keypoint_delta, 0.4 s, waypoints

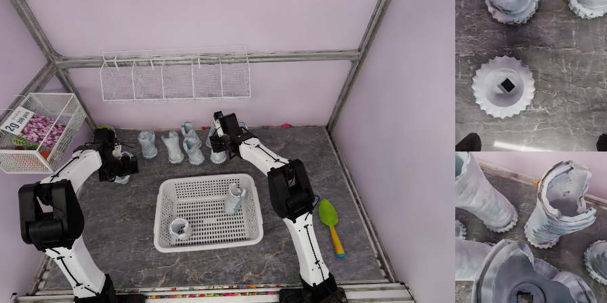R -41 751 685, -36 67 65, 90 6 43, 56. L -407 778 544, -3 93 37, 97 -7 25, 88. Camera 876, -1 77 64, 100 1 0

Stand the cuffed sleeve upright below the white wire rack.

R500502501537503519464498483 L481512506490515481487502458
